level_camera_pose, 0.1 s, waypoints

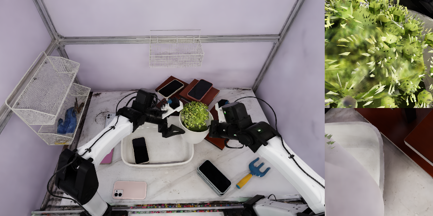R 202 640 417, -32 75 59, 94 31 11, 0. L 72 609 424, 92 39 2, 4 -3 -100, 89. Camera 878, 0 77 64, 100 0 0
R551660354468575559594531511000 L518652356592539502504497400089

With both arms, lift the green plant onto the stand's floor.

R533659358456563564589542521000 L512657356593535497496501400089
